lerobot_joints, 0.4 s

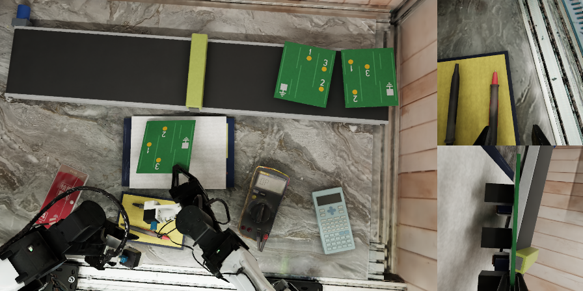R joints 50 89 26 37 16 -83, 285 -33 97, 76 49 -43, 36 24 90, 6. L joints -48 67 35 -33 31 47, 105 60 96, -14 -62 -78, -98 21 1, 34. Camera 252 -144 981, 11 2 -99, 7 -100 -1
{"right_j1.pos": 50.5, "right_j2.pos": 89.0, "right_j3.pos": 26.1, "right_j4.pos": 36.9, "right_j5.pos": 16.2, "right_j6.pos": -83.0, "right_grip.pos": 6, "left_j1.pos": -47.7, "left_j2.pos": 67.3, "left_j3.pos": 35.5, "left_j4.pos": -32.6, "left_j5.pos": 30.6, "left_j6.pos": 46.5, "left_grip.pos": 36}

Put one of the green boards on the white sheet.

{"right_j1.pos": 51.8, "right_j2.pos": 100.5, "right_j3.pos": 18.9, "right_j4.pos": 54.4, "right_j5.pos": 17.1, "right_j6.pos": -82.7, "right_grip.pos": 24, "left_j1.pos": -47.7, "left_j2.pos": 67.3, "left_j3.pos": 35.5, "left_j4.pos": -32.6, "left_j5.pos": 30.6, "left_j6.pos": 46.5, "left_grip.pos": 36}
